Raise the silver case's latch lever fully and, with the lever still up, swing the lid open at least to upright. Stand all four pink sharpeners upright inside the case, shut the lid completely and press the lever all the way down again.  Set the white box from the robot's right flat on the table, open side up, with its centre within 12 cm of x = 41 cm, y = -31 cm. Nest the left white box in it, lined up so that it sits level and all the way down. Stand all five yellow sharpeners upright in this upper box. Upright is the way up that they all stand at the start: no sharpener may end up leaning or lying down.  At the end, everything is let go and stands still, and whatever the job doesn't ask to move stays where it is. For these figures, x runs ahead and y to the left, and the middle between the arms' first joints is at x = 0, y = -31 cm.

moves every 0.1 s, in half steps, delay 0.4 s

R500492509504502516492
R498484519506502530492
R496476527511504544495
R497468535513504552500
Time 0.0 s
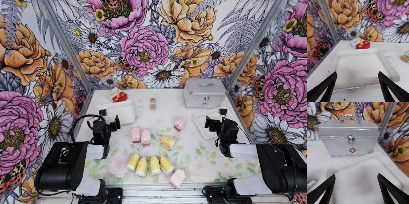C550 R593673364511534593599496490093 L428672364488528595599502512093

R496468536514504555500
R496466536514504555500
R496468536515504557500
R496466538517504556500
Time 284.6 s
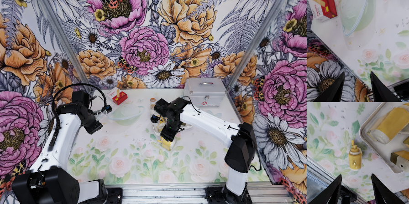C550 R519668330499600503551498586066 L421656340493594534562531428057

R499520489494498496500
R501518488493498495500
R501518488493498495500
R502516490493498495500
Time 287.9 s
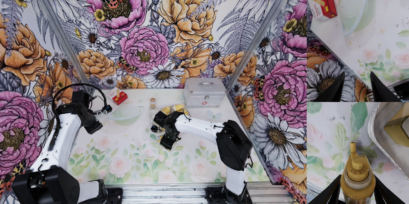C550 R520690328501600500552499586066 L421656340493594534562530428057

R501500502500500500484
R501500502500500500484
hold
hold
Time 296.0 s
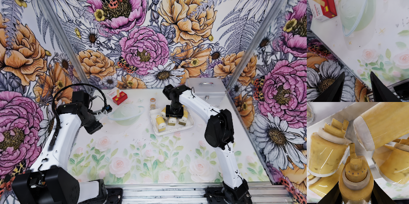C550 R528681364498600503600502490048 L421656340493594534562530428057

R508536494491500496490
R508536494491500496490
R508532494492500497490
R506520495
R503508496
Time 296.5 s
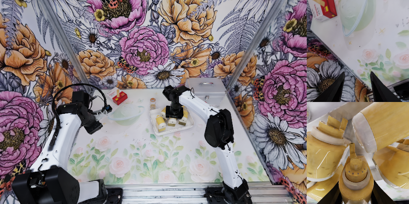C550 R528682364499600503600502490048 L421656340493594534562530428057

hold
R499500498500500500514
R499500498500500500510
R499500498500500500508
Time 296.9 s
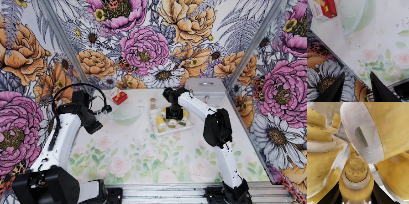C550 R529686364500600500599500490048 L421656340493594534562530428057

hold
hold
hold
hold
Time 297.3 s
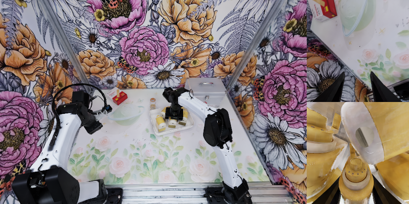C550 R529686364500600500599500490058 L421656340493594534562530428057

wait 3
R499450498506500504500
R499402498513500507500
R504356491520500513500
R507314487530500519500
R505344488526500516523
R518384469519500511523
R527430451509500504512
R538454437
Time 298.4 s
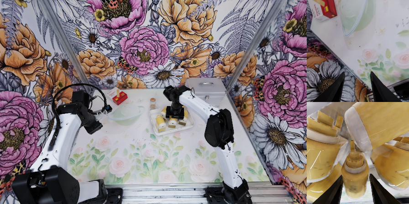C550 R529679363498600503599502490058 L421656340493594534562530428057

R529452450
R524456459506500504500
R521470462504500503500
R521484462
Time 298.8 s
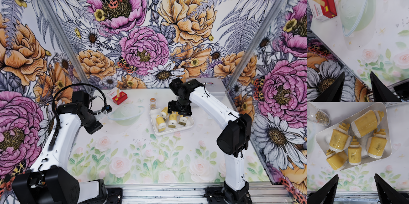C550 R533662357494599510599507490080 L421656340493594534562530428057

R517486471501500502500
R512484479
R508480485
R508480485504500503500
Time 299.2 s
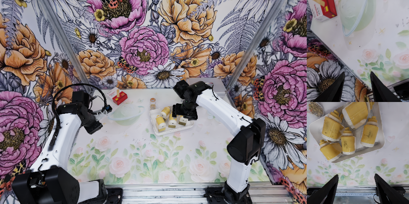C550 R537659350495599509599506490080 L421656340493594534562530428057

R507478487
R507480487
R510482484
R507480487
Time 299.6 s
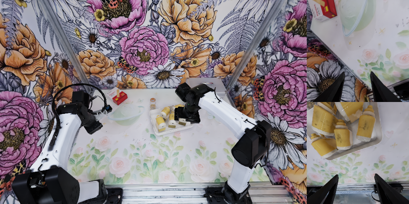C550 R540660345496600507599505490080 L421656340493594534562530428057

R502478495506500504500
R500480500506500504500
R498482501506500504500
R498482501506500504500
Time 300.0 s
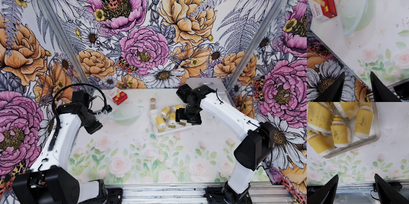C550 R541660343496600506599504490080 L421656340493594534562530428057

R498482501506500504500
R498482501
R499486503
R499494503
hold
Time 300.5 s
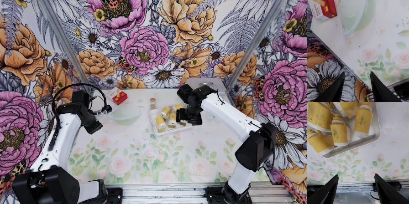C550 R541659343496600506599504490080 L421656340493594534562530428057

hold
hold
hold
hold
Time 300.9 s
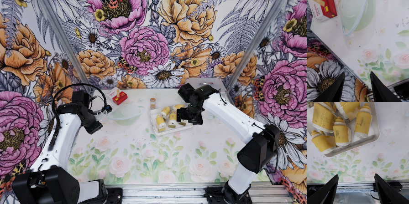C550 R541657343495600508599506490080 L421656340493594534562530428057

hold
hold
hold
hold
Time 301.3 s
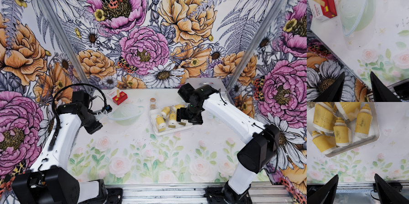C550 R541657343495599509599506490080 L421656340493594534562530428057

hold
hold
hold
hold
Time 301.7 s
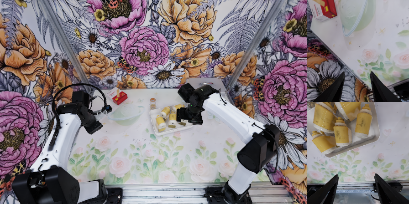C550 R541657343495599509599506490080 L421656340493594534562530428057

hold
